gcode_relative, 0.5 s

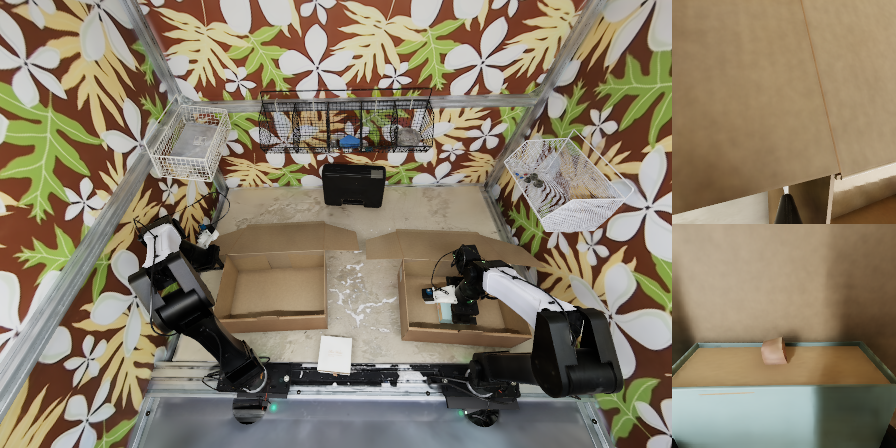R 203 -284 31, 2 1 -100, 100 -7 2, 94. L 300 449 106, 16 -33 -93, 6 -94 34, 0. Camera -103 47 878, 59 4 -80, 2 -100 -4

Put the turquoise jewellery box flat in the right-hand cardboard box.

T1 G91 G1 X-1.2 Y0.2 Z34.7 A-0.1 B0.5 C0.5 S94.6
T2 G91 G1 X-0.3 Y4.4 Z-1.3 A1.9 B0.0 C-0.2 S12.0
